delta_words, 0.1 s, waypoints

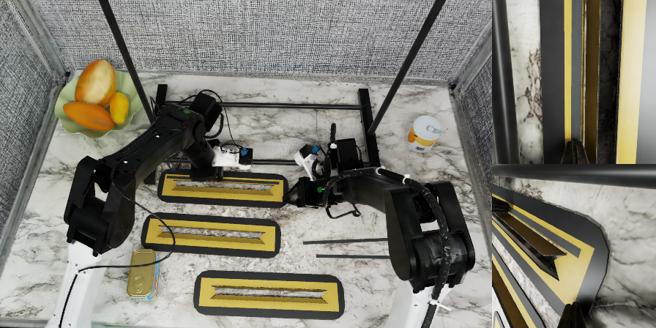R 104 879 410, -71 69 16, 71 67 23, 0. L -67 875 468, 33 94 -3, -5 -2 -100, 0. Camera 893, 0 87 50, 100 0 0

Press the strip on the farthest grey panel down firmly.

R right 6 down 28 near 10 tipnear 3 cw 1 tipright 4 L right 12 up 32 near 3 tipright 1
